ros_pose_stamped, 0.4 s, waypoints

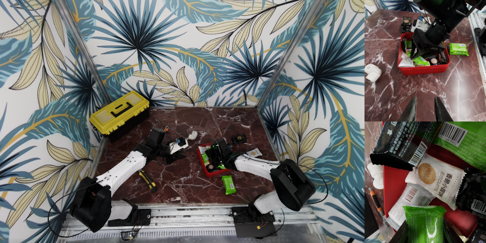R 308 -113 49, 52 31 -80, -63 -49 -60, 39. L 251 42 173, 12 -83 -55, -99 -16 2, 22. Camera -109 70 895, 62 -3 -78, -2 -100 2
right_pose: {position: {x: 0.3080, y: -0.1133, z: 0.0487}, orientation: {x: -0.844, y: 0.430, z: -0.172, w: 0.269}}
right_gripper: {position: 0.0392}
left_pose: {position: {x: 0.2510, y: 0.0423, z: 0.1729}, orientation: {x: 0.672, y: -0.566, z: 0.357, w: 0.316}}
left_gripper: {position: 0.0220}

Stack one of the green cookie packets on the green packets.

right_pose: {position: {x: 0.2924, y: -0.1219, z: 0.1338}, orientation: {x: -0.882, y: 0.359, z: -0.189, w: 0.241}}
right_gripper: {position: 0.0380}
left_pose: {position: {x: 0.2511, y: 0.0423, z: 0.1728}, orientation: {x: 0.671, y: -0.567, z: 0.358, w: 0.316}}
left_gripper: {position: 0.0223}
